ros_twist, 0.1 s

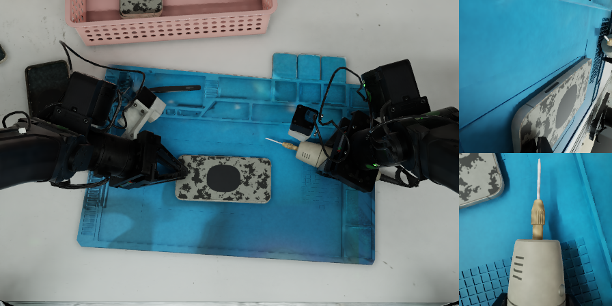R 269 -161 26, 16 41 -90, 93 -36 0, 35. L 250 69 21, -4 -79 -61, -3 -60 80, 0. Camera -5 -6 859, 32 0 -95, 0 -100 0

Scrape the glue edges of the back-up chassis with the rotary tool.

right_twist: {linear: {x: 0.000, y: 0.000, z: 0.000}, angular: {x: 0.02, y: 0.01, z: 0.01}}
right_gripper: {position: 0.000}
left_twist: {linear: {x: 0.000, y: 0.000, z: 0.000}, angular: {x: 0.00, y: 0.00, z: 0.00}}
left_gripper: {position: 0.000}
